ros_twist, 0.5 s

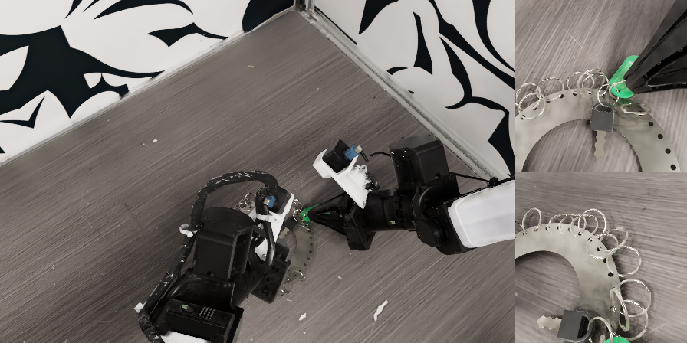R 363 -280 30, 64 53 -55, 43 -85 -31, 2. L 360 -188 62, 30 -71 -64, -92 -39 1, 31. Camera 136 -4 753, 41 -30 -86, -59 -81 0

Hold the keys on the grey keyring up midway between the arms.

right_twist: {linear: {x: 0.001, y: -0.001, z: -0.001}, angular: {x: 0.00, y: 0.00, z: 0.00}}
right_gripper: {position: 0.000}
left_twist: {linear: {x: 0.029, y: -0.062, z: -0.027}, angular: {x: -0.01, y: -0.01, z: -0.13}}
left_gripper: {position: 0.030}
